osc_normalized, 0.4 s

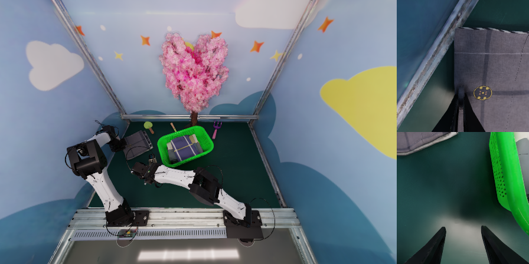R 228 197 66, 43 21 -88, 31 -95 -8, 59. L 441 510 20, 27 11 -96, 58 -81 7, 9. Camera -56 -57 805, 65 -1 -76, -1 -100 1

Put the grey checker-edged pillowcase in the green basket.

[-0.002, -0.001, -0.022, 0.003, 0.004, 0.000, -0.27, -0.472, -0.178, 0.008, 0.005, -0.010, -0.111, 1.00]
